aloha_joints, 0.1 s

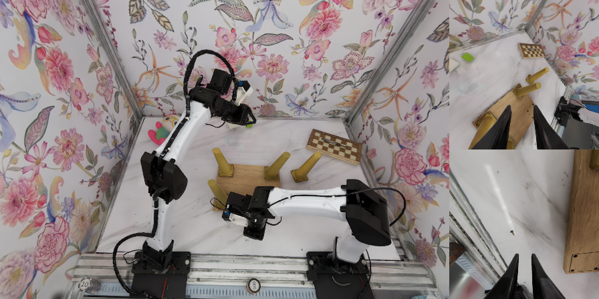R joints 70 101 66 -57 0 -4, 98 -20 56, -1 -1 -100, 96 -28 -1, 21. L joints -26 120 132 -62 34 -4, 418 -8 299, 24 -73 -64, -63 -62 47, 34. Camera -148 75 858, 61 1 -79, 0 -100 -1
[-0.454, 2.096, 2.300, -1.085, 0.588, -0.073, 0.37, 1.222, 1.754, 1.161, -0.991, -0.008, -0.065, 0.22]

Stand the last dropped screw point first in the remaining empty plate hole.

[-0.454, 2.096, 2.300, -1.085, 0.588, -0.073, 0.36, 1.269, 1.815, 1.217, -1.002, 0.020, -0.165, 0.22]
